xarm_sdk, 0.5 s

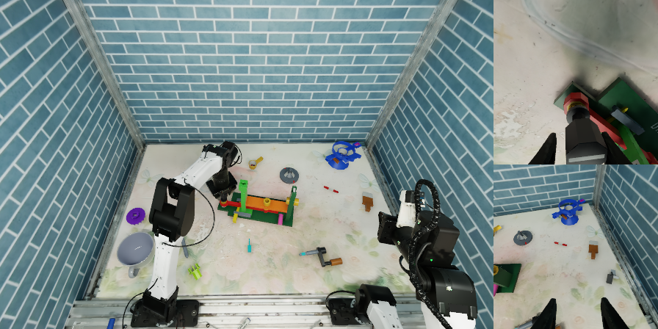R 188 -342 292, 84 -17 -52, -20 -98 1, 42. L 395 143 81, 2 -1 -100, 51 -86 2, 44. Camera -126 62 903, 64 -1 -77, -1 -100 1
right.set_servo_cartesian([188.3, -342.0, 291.6, 179.3, -58.6, -10.9])
right.set_gripper_position(373)
left.set_servo_cartesian([395.4, 143.2, 81.3, 178.8, -0.5, 30.4])
left.set_gripper_position(393)

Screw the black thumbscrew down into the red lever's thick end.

right.set_servo_cartesian([188.4, -342.0, 291.7, 179.3, -58.7, -10.9])
right.set_gripper_position(379)
left.set_servo_cartesian([393.1, 144.2, 81.0, 180.0, 0.2, 85.8])
left.set_gripper_position(398)
